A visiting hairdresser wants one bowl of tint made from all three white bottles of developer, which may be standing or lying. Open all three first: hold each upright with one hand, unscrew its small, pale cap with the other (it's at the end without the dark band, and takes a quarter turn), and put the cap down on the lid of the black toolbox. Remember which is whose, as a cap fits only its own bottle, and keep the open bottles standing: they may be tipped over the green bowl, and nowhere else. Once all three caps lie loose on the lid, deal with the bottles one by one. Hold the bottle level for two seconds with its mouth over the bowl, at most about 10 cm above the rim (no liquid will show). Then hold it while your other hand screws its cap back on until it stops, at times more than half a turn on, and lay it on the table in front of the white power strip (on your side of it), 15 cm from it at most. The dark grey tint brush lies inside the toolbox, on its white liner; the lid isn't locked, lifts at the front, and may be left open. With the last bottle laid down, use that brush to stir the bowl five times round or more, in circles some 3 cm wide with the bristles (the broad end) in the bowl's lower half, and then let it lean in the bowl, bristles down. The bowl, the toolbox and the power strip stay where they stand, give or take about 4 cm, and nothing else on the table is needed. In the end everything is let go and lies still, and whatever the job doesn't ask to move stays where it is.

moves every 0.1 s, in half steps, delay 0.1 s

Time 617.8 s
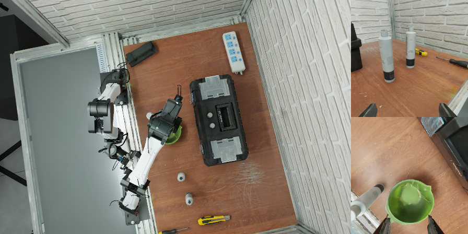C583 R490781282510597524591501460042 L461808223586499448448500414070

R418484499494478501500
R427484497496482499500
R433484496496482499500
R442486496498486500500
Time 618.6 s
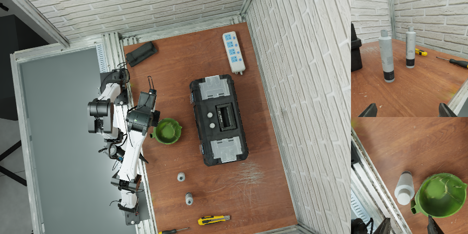C583 R469782285503598520597501477042 L461808223586499448448500414070

R489504496498498500500
R496508497
R504506499
R506506501
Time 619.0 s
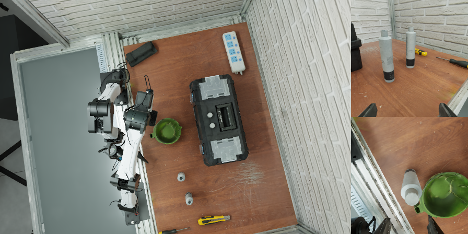C583 R467785285502598518598501479042 L461808223586499448448500414070

R504506501502500498500
R504498501
R506488501507500497500
R504484499507500497500
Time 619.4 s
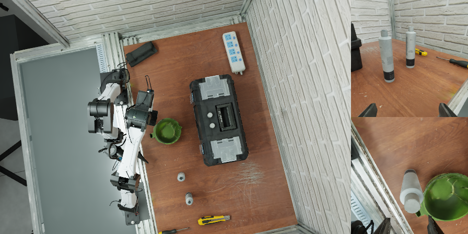C583 R467789285502599516598501479042 L461808223586499448448500414070

R504480499507500497500
R505476497507500497500
R503476496505500497500
R503478496
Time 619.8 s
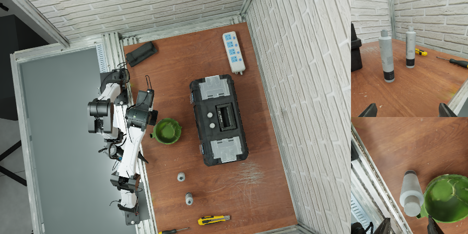C583 R467789285502599516598501479042 L461808223586499448448500414070

R503480496
R503484496
R502488498
R502494500
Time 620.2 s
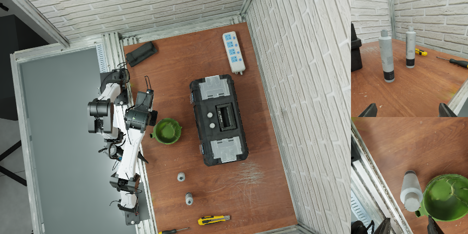C583 R467786285503598518598501479042 L461808223586499448448500414070

hold
R502504500
R502506498
R502506500
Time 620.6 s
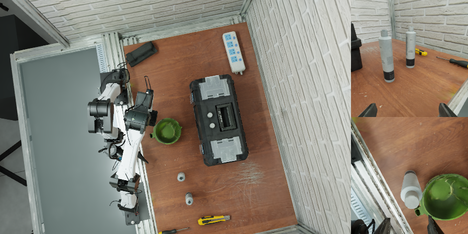C583 R467786285503598519598501479042 L461808223586499448448500414070

R502506500
R502506500
R502506500
R502506500
R502506500
R500506500
R500506500
R500506500
R500506500
R500504500
R500504500
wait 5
R503516507
R504530509502500500500
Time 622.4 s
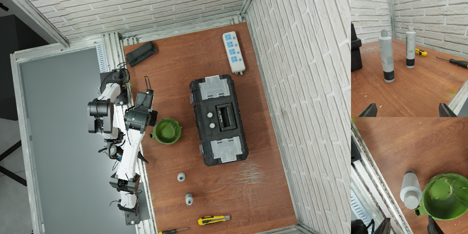C583 R467786285503598519598501479042 L461808223586499448448500414070

R506534511
R506526511
R505508513509500498500
R504506509508500500500
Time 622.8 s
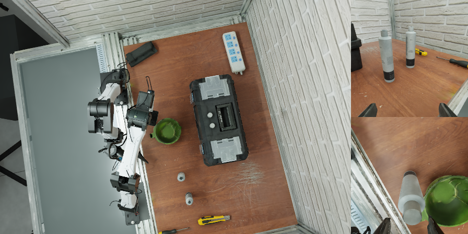C583 R468794286503599516598501479042 L461808223586499448448500414070

R503502505506500499500
R503496505508500500500
R503494507508498500500
R504492503506500499500
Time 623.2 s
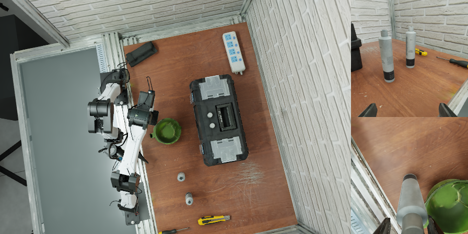C583 R468798286502599515598501479042 L461808223586499448448500414070

R502484502508498500500
R502480502508500500500
R500480500506500499500
R500476500506500499500
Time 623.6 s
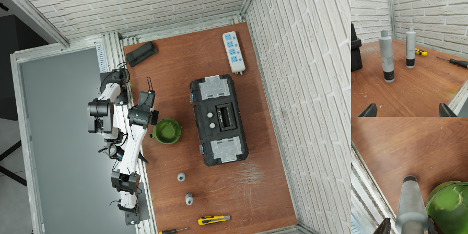C583 R468799287502599516598501479042 L461808223586499448448500414070

R500476498506500499500
R502478498506500499500
R500482500
R500492500
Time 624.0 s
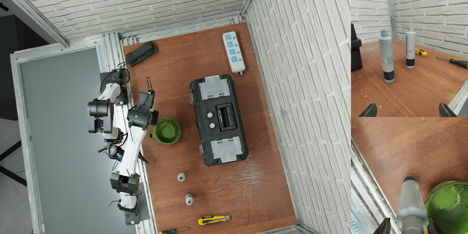C583 R468796287503598519598501479042 L461808223586499448448500414070

hold
R502504500
R502504500
R502504500
R502504500
R502504500
R500504500
R500504500
R500504500
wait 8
R500504500498500502460
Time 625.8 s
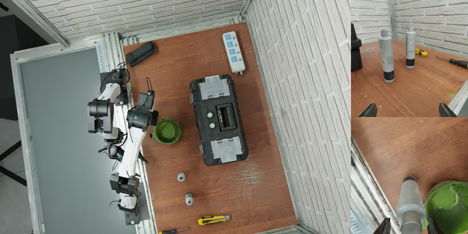C583 R468796287503598519598501479042 L461808223586499448448500414070

R500504500498500500460
R500504500498500500480
R500502500500500500481
R500502500500500502481
R500502500500500502481
R497488493496500501490
R497474487491500502490
R496446491495502503490
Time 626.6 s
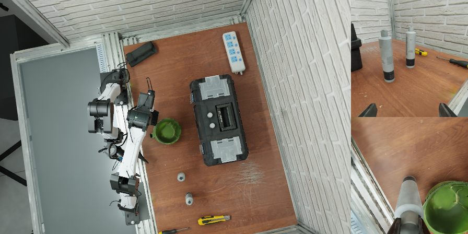C583 R468795286503598517598501479020 L461808223586499448448500414070

R495422493502504502490
R485412495511516504490
R475418493516528510490
R465436480513540517490
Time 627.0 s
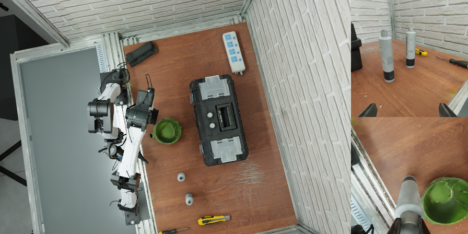C583 R468786287503598519597502474020 L461808223586499448448500414070

R459436473514546519490
R462424459517550518490
R464418448517552516490
R479418434516554512490
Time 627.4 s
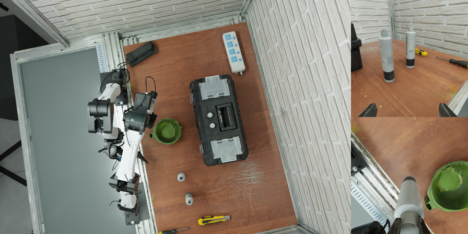C583 R465782282500598520588509453020 L461808223586499448448500414070

R493424427513556507490
R504434421511556504490
R515440419510558502490
R521448419510558500490
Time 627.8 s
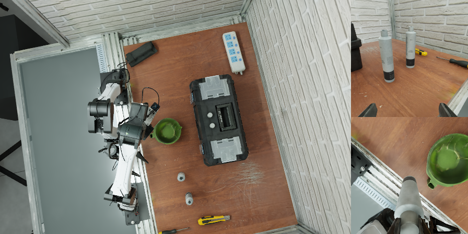C583 R464774271502598522574514434020 L461808223586499448448500414070

R527454420511560498490
R529464422509560498490
R526470424507560497490
R528478426507560497490
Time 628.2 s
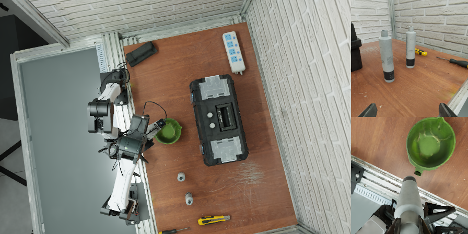C583 R467771260507597521553514416020 L461808223586499448448500414070

R528486424505560497490
R531492423503558495490
R531494421503558495490
R531500421501558494490
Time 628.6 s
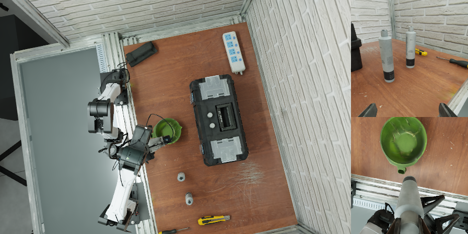C583 R471773249512598516528512405020 L461808223586499448448500414070

R531502421501558494490
R531504423500558492490
R531506423500558492490
R531506423500558492490
